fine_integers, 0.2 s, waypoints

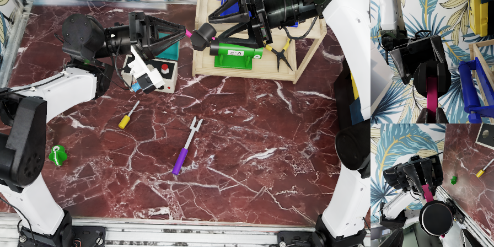R 369 -42 332, -6 92 -39, 4 -39 -92, 56. L 376 36 309, 7 -98 16, 26 -13 -96, 10. Camera -49 19 822, 41 0 -91, 2 -100 1
36877,-4194,33212,-19698,-768,392,5646,37585,3608,30889,1715,18810,-21879,1043

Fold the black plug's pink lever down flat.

37387,-3233,32180,-19726,-560,443,5591,37585,3608,30889,1714,18811,-21880,0
